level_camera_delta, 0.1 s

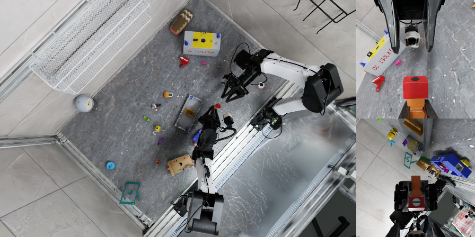R 223 779 156, -68 30 -67, 68 61 -41, 35. L 168 809 106, 29 31 90, 67 61 -43, 15. Camera 928, 0 100 7, 100 0 0

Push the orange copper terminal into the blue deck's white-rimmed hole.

R494503497501502500499 L500500500500500500485
